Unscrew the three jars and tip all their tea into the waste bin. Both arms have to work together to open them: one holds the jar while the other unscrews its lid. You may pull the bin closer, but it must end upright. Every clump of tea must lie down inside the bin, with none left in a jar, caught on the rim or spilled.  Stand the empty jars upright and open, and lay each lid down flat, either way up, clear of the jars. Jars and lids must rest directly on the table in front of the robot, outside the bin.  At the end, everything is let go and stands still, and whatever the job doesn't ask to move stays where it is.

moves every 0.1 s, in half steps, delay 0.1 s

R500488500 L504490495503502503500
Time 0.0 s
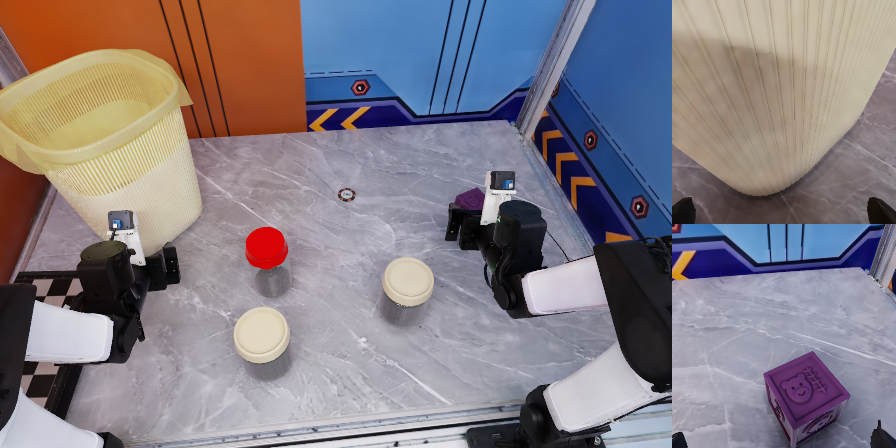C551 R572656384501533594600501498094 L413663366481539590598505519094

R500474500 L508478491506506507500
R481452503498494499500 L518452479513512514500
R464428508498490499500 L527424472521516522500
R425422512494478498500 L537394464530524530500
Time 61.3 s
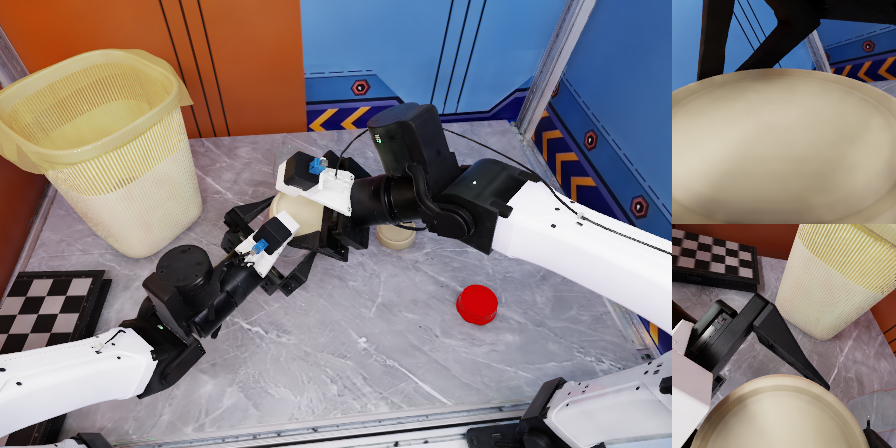C551 R489611346416547526511467594084 L488623350563498578572541443092

R501504503 L501496503
hold
hold
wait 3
L500500500500502500460
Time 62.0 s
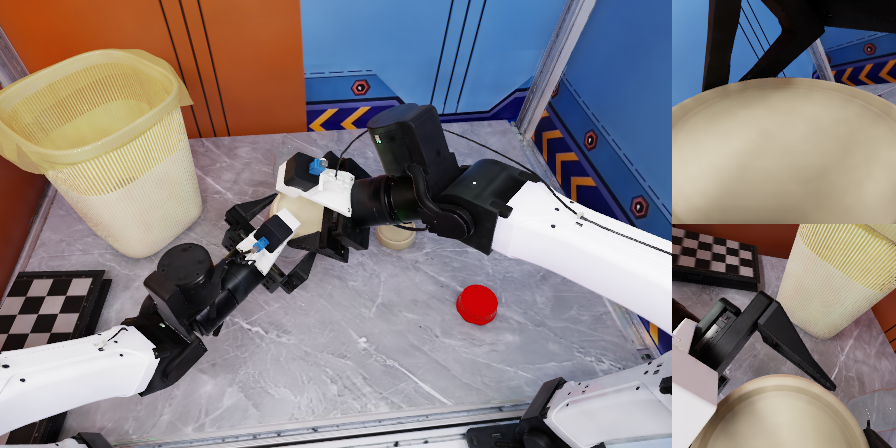C551 R489611346416548526511467594084 L489623351563497578572541443092

L500500500500502500460
L497500501500500500460
L497498501500498500460
L497500501500498500460
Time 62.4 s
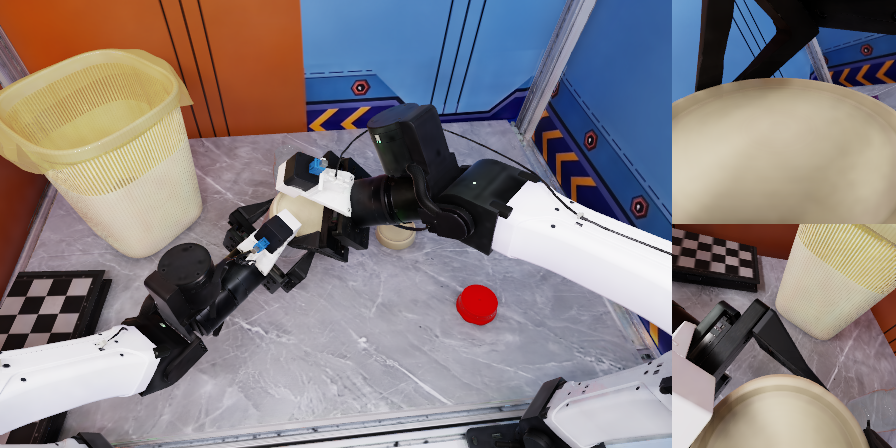C551 R489611346416548526511467594084 L489623350564497577571540442084

R500502500501496498490 L497500501499502502490
R501502498502492496490 L500500500499506502490
R500504496506480492490 L500500500495516507490
R500502496509470489490 L501502498492522509490
R499502493513456484490 L502500496490532513490
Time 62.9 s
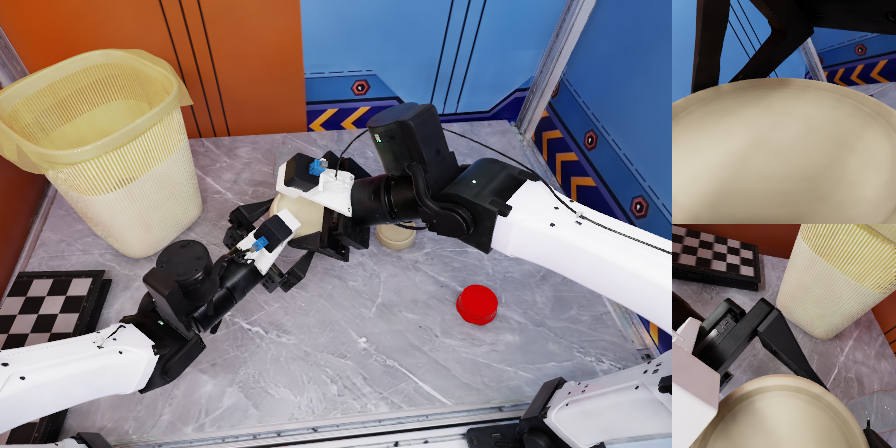C551 R489611347416548525508466594084 L489623351567499574568541439084

R499502487517448481490 L505502489487538514490
R503506482518440477490 L509506484485544515490
R508510477517438475490 L511510479482548516490
R509514473517436475490 L513514475481550518490
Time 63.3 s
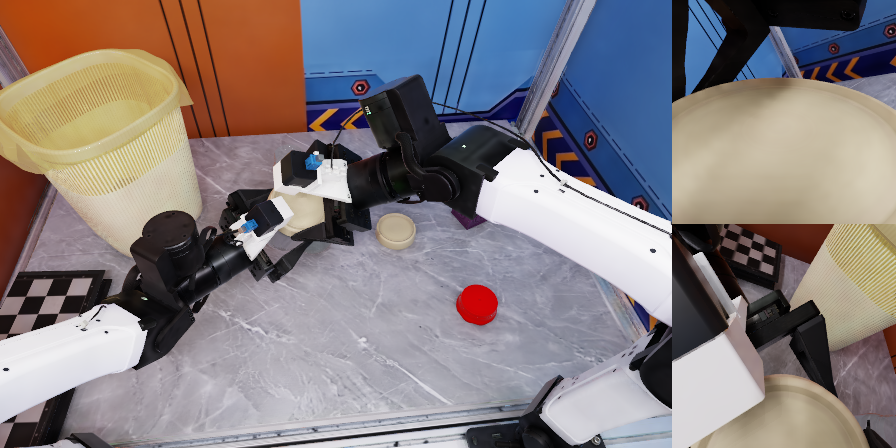C551 R488609348416553512487459590084 L488622353577506564556542428084

R513518471515436474490 L514518471479552519490
R515524470514436473490 L517524470479554519490
R515526470512436472490 L518528468477554518490
R517524466508442475490 L517530466478548517490
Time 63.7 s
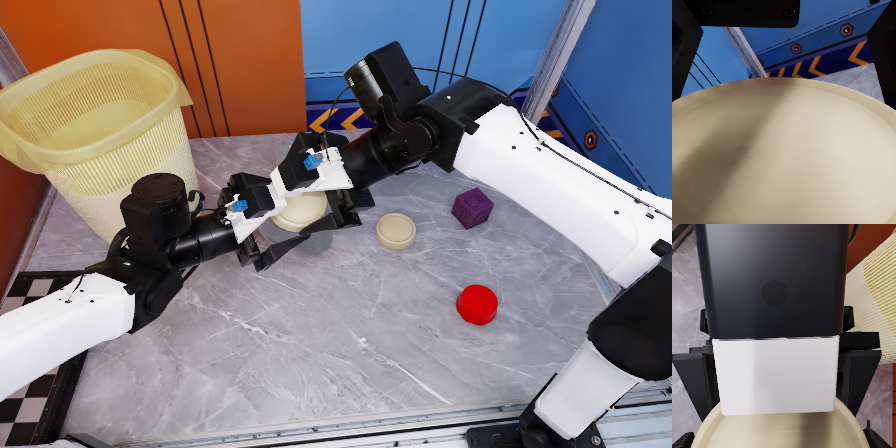C551 R486608348421561497461452578084 L488620353587515547538541417084

R520520463507450479490 L517528461478544515490
R523510462502462486490 L515526459481534509490
R523504462496474490490 L516516463489528506490
R520506467489482489490 L513502469496522500490
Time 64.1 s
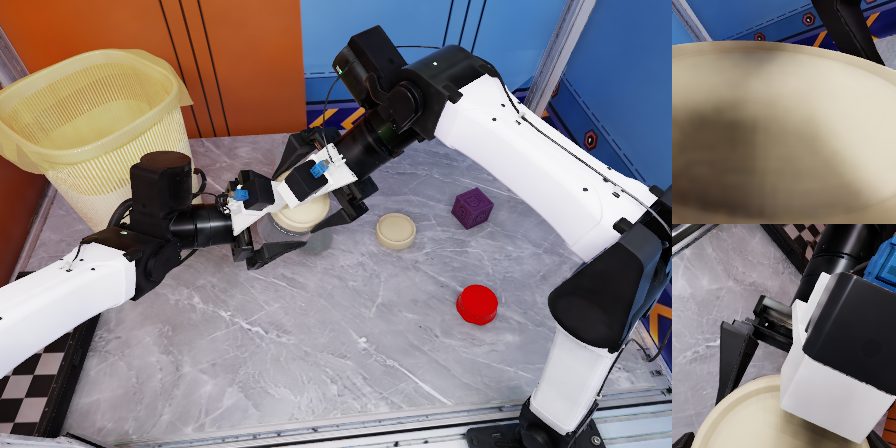C551 R487607347427567488442449564084 L489624352591526533523534409084

R516502468486488492490 L511498479500516500490
R512506472483492493490 L509496484502512501490
R509508473483494493490 L509496489502510501490
R508510477483496495490 L507496490502508501490
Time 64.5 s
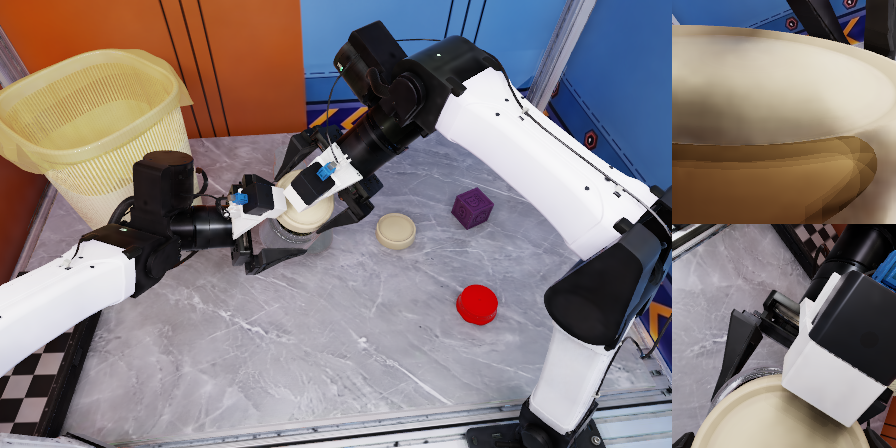C551 R488606346429569487439449560084 L490625350593527527517533407084

R507510479483496495490 L505496493
R507510479483496495490 L502496496
R505510478483496495490 L503496499
R504510480485496496490 L503494499
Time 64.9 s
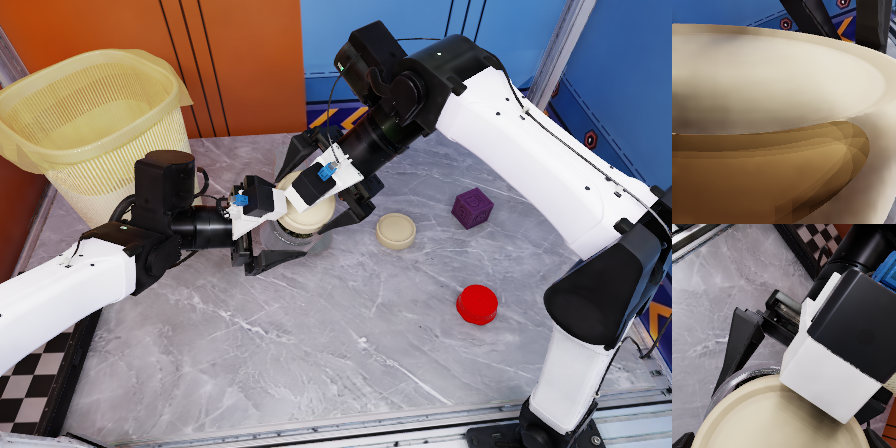C551 R489606345429569486438450560084 L490625349593527525515533407084

R503510482486496496490 L502494501
R504508486490498498490 L502496501
R503506493494498498490 L501496503
R503504499 L499496502
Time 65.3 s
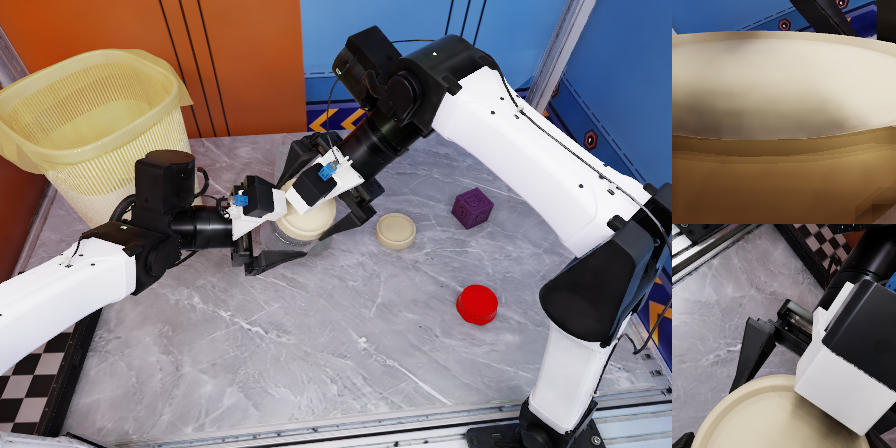C551 R489607343430569481437454562084 L490625349593527524515533407084

hold
hold
hold
hold
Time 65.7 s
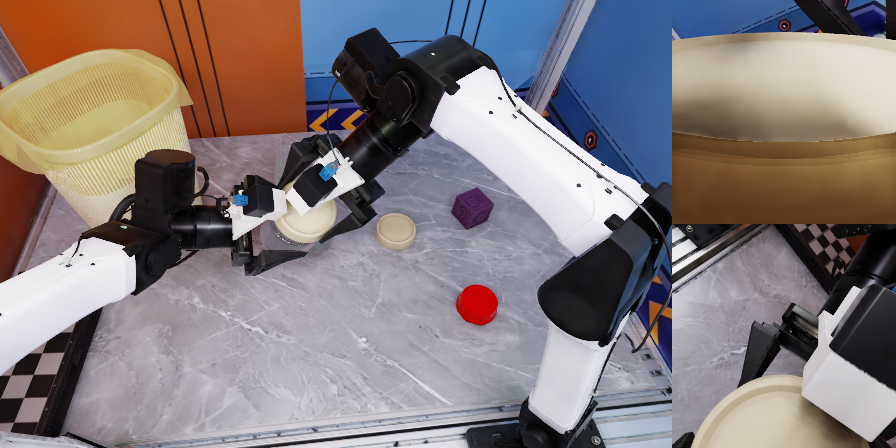C551 R489608342431569479436455562084 L490625349593527524515533407084

R507500503
R515500504
R533508505498510495490 L495488511505496498490
R550516506495518491490 L490478519508494497490
R569536501489538485490 L476452542518488494490
R580544497489556480490 L461428561527480492490
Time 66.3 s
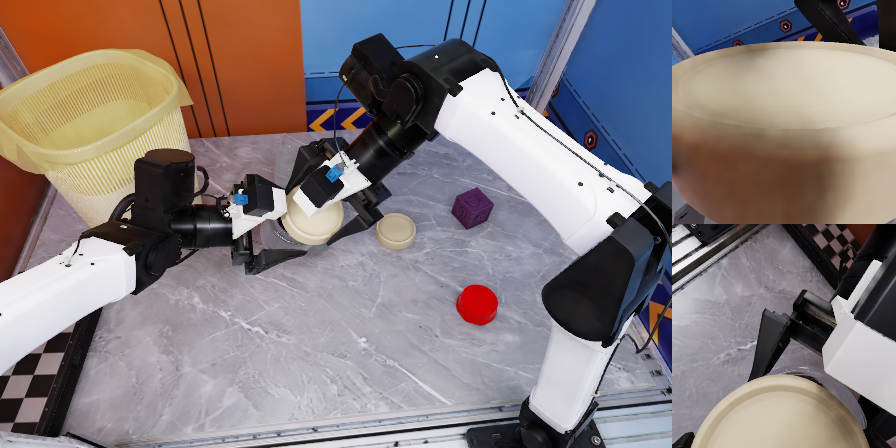C551 R493610343431570479437458565084 L490624350593527525515534407084

R586570498483584473490 L442390584541474489490
R586592508478606469490 L432364593553470488490
R585614519477622473490 L423352589557470488490
R582610526482630481490 L414360585555468489490
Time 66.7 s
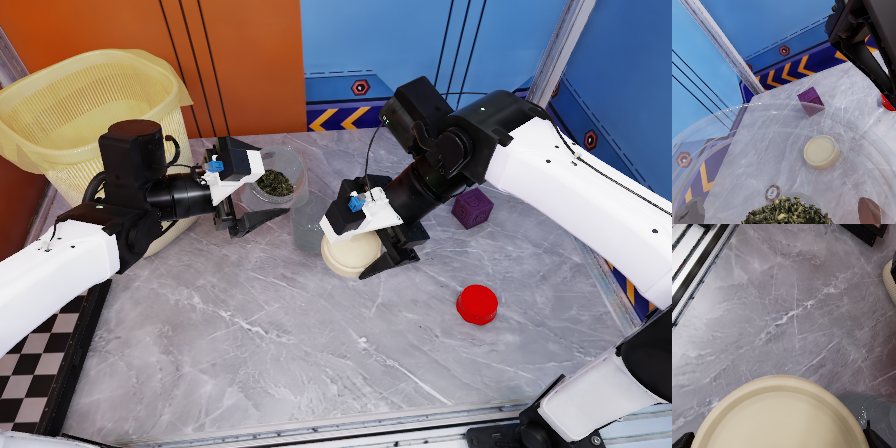C551 R507623337437577491459476588084 L481610362590517541528549417084

R583606529487636494490 L405370575551466492490
R582600531492640503490 L401372569549464493490
R582600533496638514490 L397368558551462493490
R578598536499636522490 L393364552553462494490
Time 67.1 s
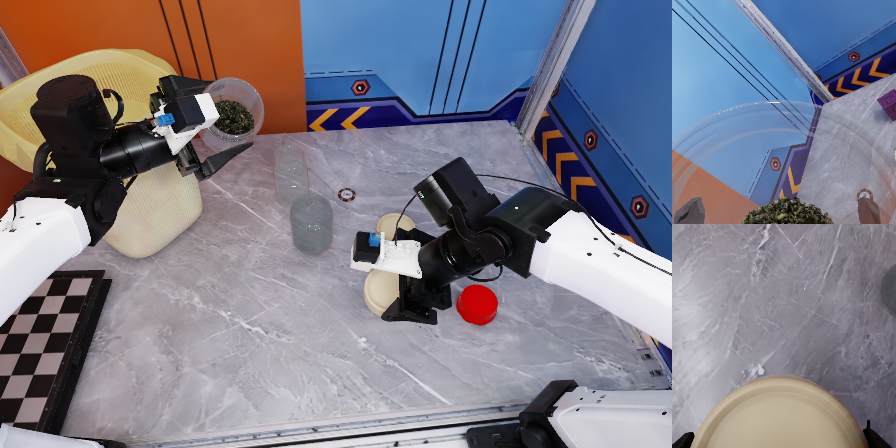C551 R522642334446583513507490599084 L469593372584502554540565435084

R566594539502620525490 L385374555551462498490
R554588541508604527490 L377386563548460501490
R533572545511578524490 L368412574543460505490
R520560545516558520490 L362434583538458508490
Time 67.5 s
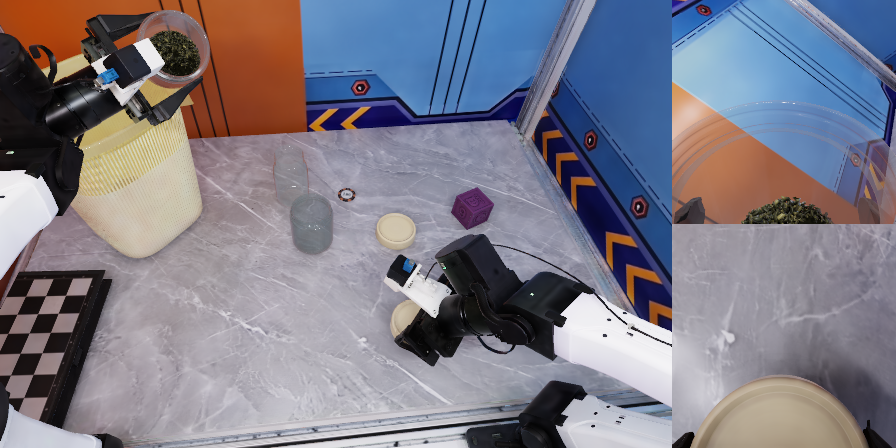C551 R537665331458584535562498579084 L450571381573485566549579464084

R504540547519538517490 L354456588535458510490
R496532544520526513490 L349468588533458514490
R494520539521518511490 L342476580532458516490
R494510534519514510490 L337478572533460519490
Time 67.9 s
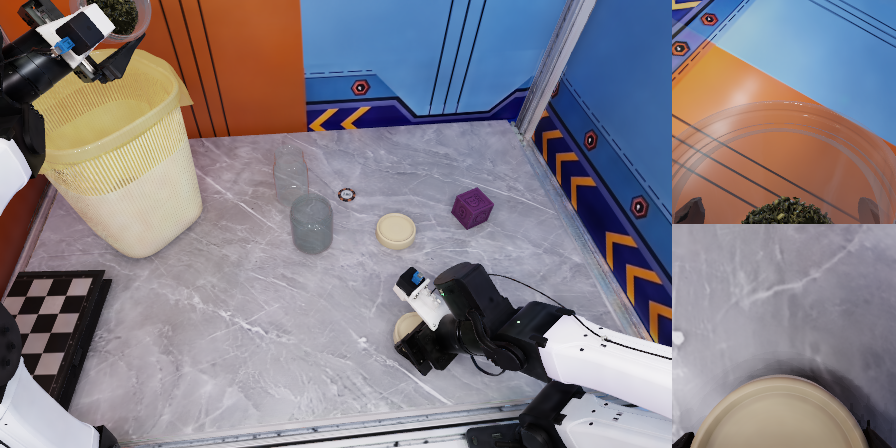C551 R539676332461583540573501568084 L428565395562478575548587486084

R495500533520512509490 L339482555534460523490
R499498528517510507490 L346486545535460526490
R503498523515510504490 L373490528540458539490
R507496520514510504490 L395490516545458552490
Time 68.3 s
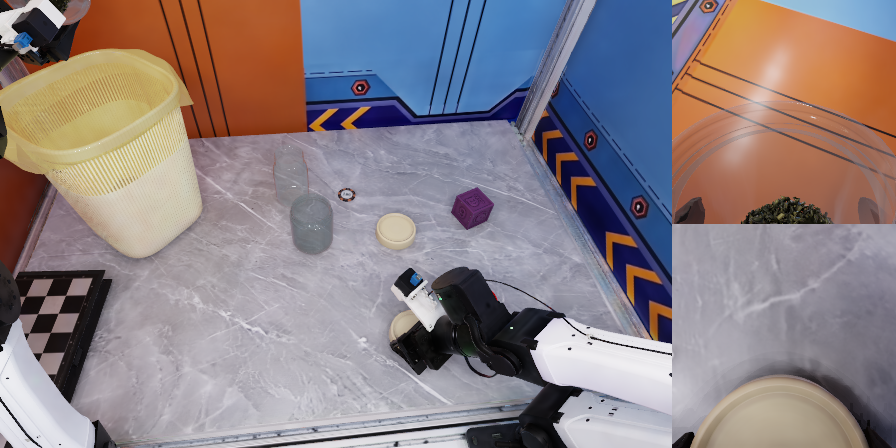C551 R538677334459580543574502567084 L403565405552473581537592507084

R507496518513510501514 L431488503554456571490
R507496518511510500511 L453484493562452585490
R507496518511510500510 L471482487566448596490
R507498514508508501500 L477482483570446602490
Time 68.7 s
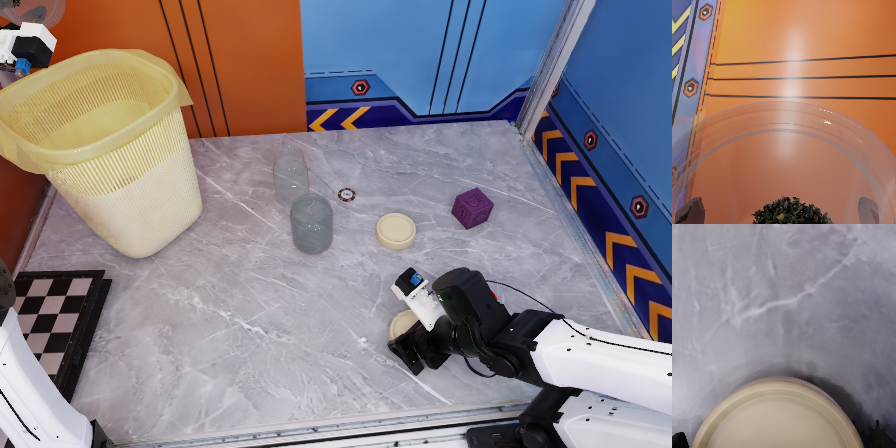C551 R538677335459579545574501567093 L394565406548469582501594534084

R507490509506506501500 L477490488564448595490
R507482505504504500500 L472498488559448586490
R508458497 L472506495545456563490
R511440489 L472512499533464545490
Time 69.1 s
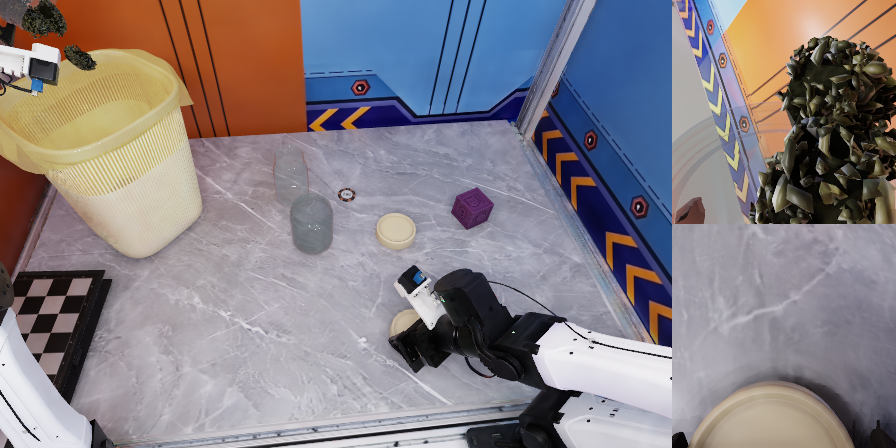C551 R539676336459577549576499565093 L394561403549465580453567558084

R516422483 L472514505518474523490
R518416479 L471516507508480508490
R523438473492500494500 L469518511501484498490
R526460470489500491500 L469520513499486493490
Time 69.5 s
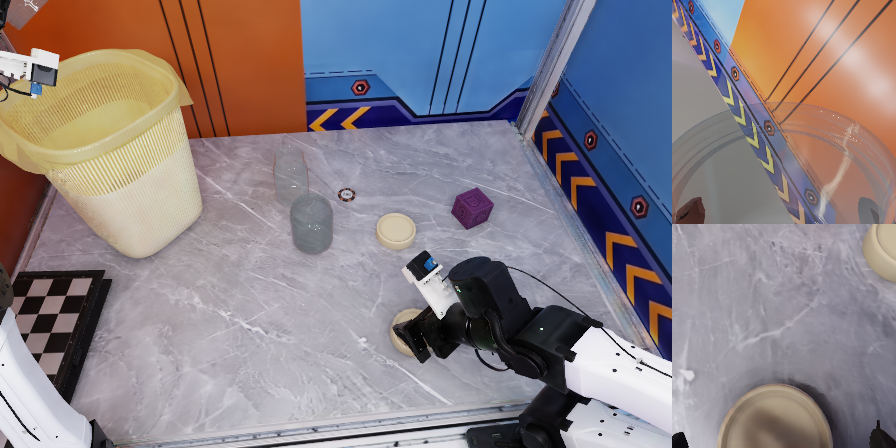C551 R539663335457573553577498564093 L395561402549463579438549561084

R523488473487500490500 L469520513496488490490
R515496480491500492500 L469520513496488490490
R510496487493500495500 L471518512496488490490
R505490493 L476510511498490490490
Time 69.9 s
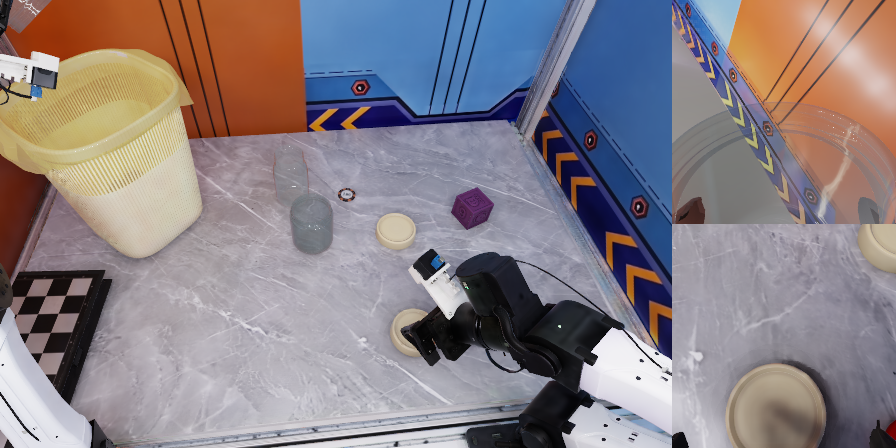C551 R542661333460576551577498564093 L394562402548464580436548560084

R502488496 L482504507498492490490
R501486498 L490498504498496495490
R498486499 L495500502
R498490499
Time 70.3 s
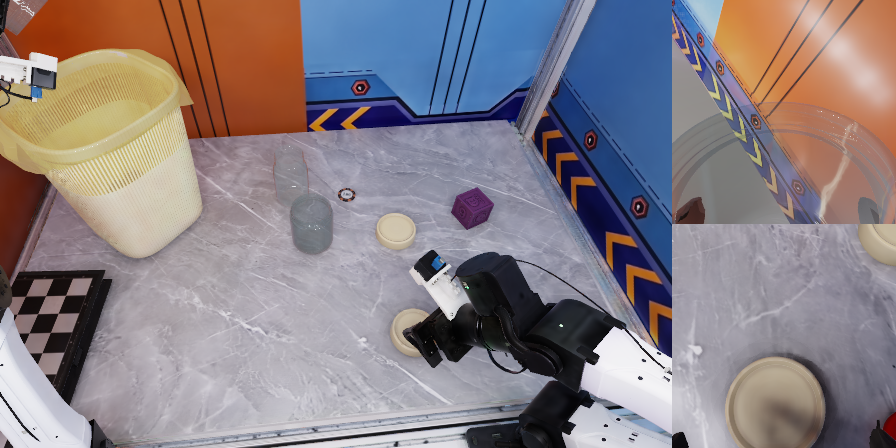C551 R542661332461577550577498564093 L391563403543463582436551557084

R500496500
L503498499
L503496497
L505496498
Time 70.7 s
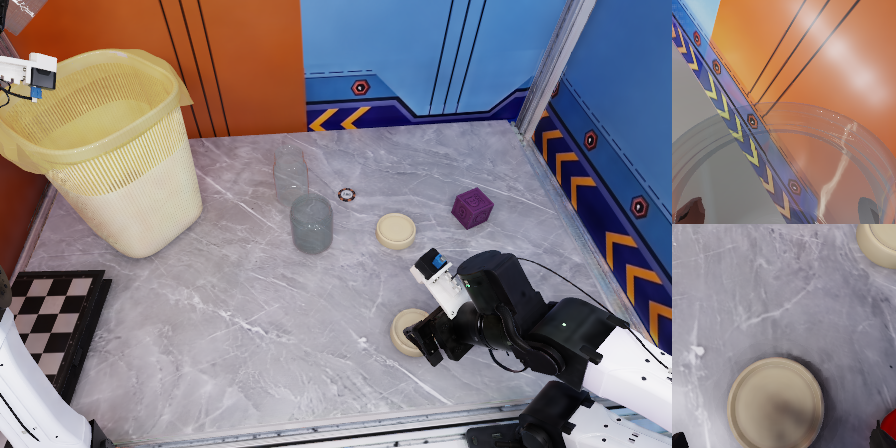C551 R542659332460577550577498564093 L390564403542463583436552556084

L503496499
L503496499
L503496497
L503496497
L512494497497504492490
L523492497494508484490
L546486494482514462490
L564482488473520441490
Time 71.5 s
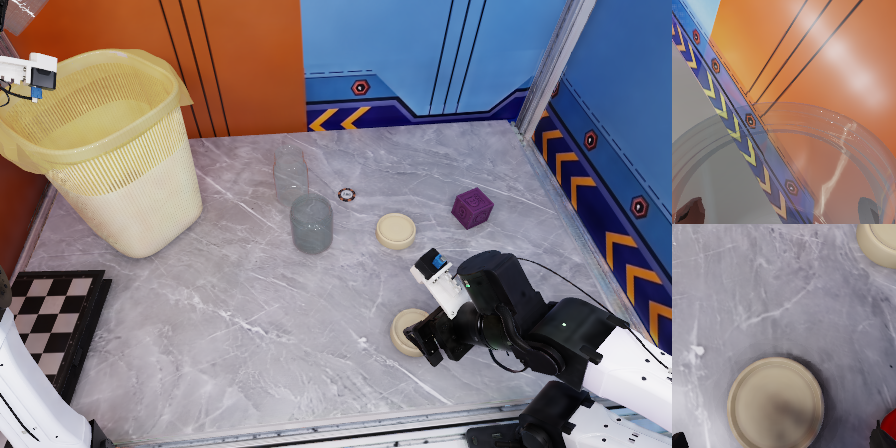C551 R542660332460577550577498564093 L390565404542464583439556556084

L595472477463528419490
L613454464460532405490
L615452449456534394490
L607462443453532386490
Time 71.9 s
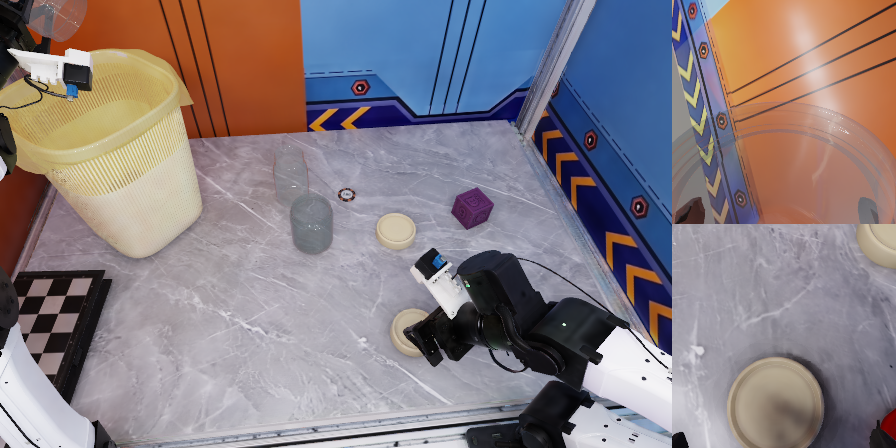C551 R542660332460577550577498564093 L404566403540467585473585546084

L594486442448530382490
L585508443444528381490
L580530441441526379490
L578540435441526379490
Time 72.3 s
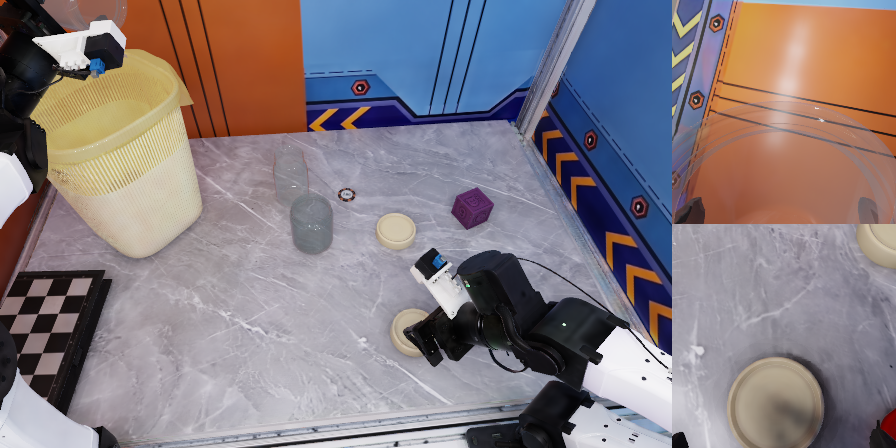C551 R542660332460577550577498564093 L419563395536468588522594525084

L575550427441522379490
L571554420443520380490
L576562430447518390490
L581568443453518402490
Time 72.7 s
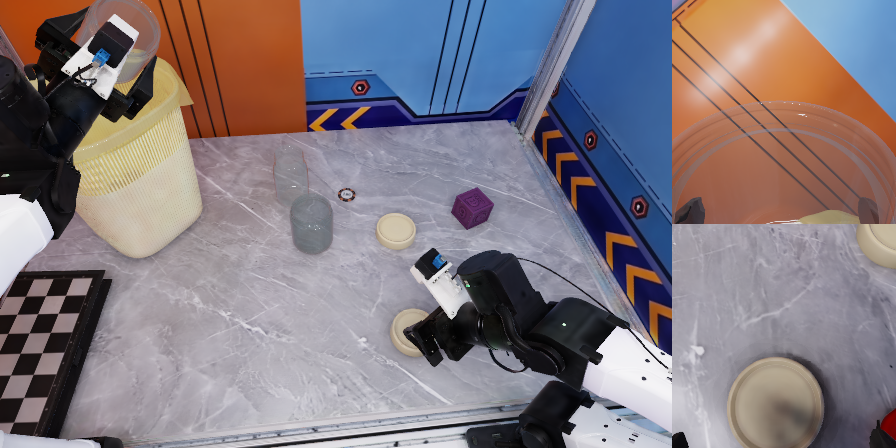C551 R542660332460577550577498564093 L432572386530479593572569492084

L595574471461520423490
L608580492468522438490
L624576505477524457490
L633570514485528470490
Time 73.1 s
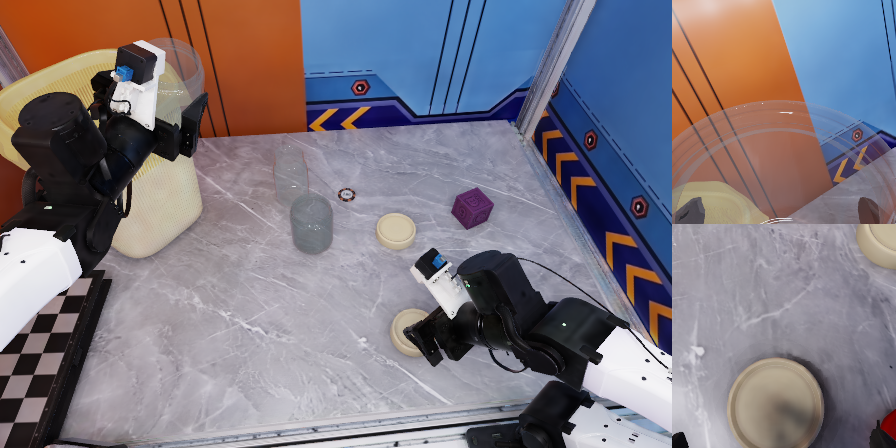C551 R542659332460577550577498564093 L447585380532491594591530472084

L639568510491528476490
L641562501495528481490
L641552486500528480490
L643544476503530482490
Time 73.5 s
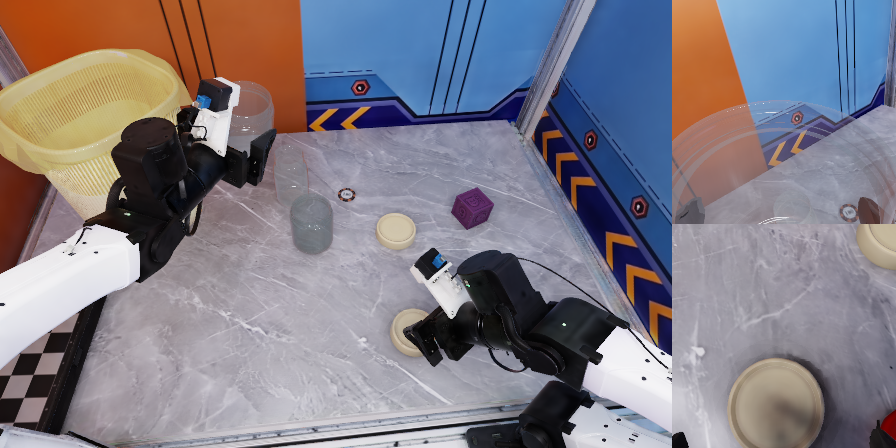C551 R542659332460577550577498564093 L472605382545503589588513455084

L639542466503530482490
L637544459503528482490
L636546447502528481490
L633548439502528481490
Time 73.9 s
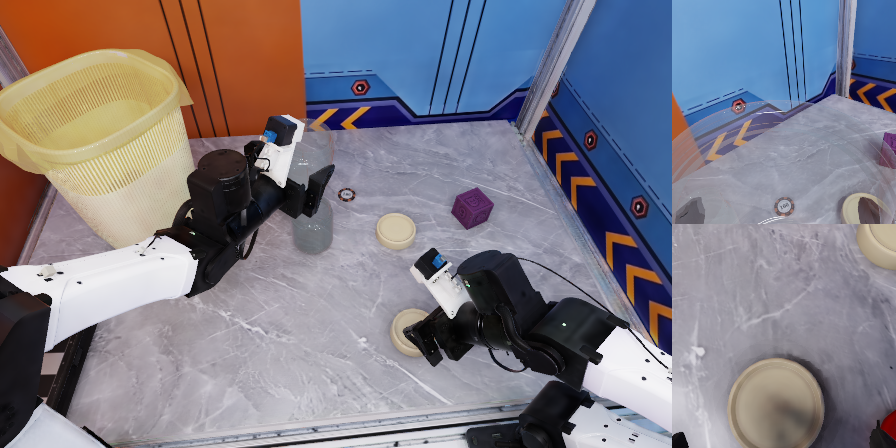C551 R542659332460577550577498564093 L495619378557508582581506442084

L622550433502526481490
L612550431502526481490
L589554438503520484490
L572556448505518483490
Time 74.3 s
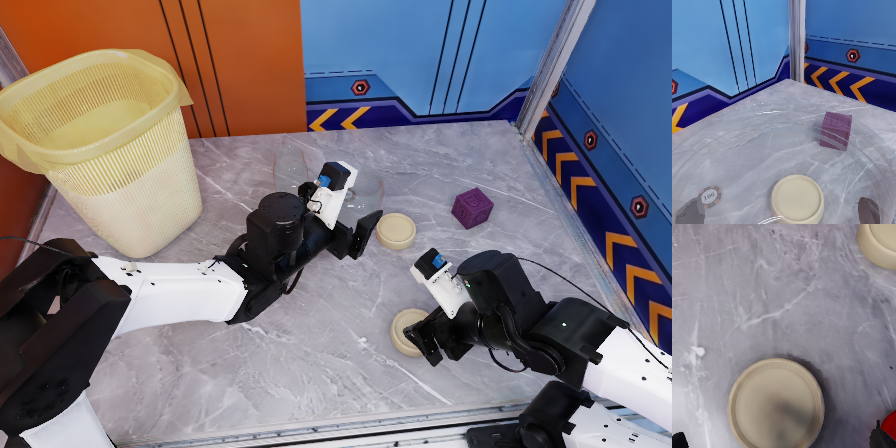C551 R542659332460577550577498564093 L514634368567512573573500432084

L544560464507512483490
L527564477510508482490
L513564486512506483490
L509558489514506482490
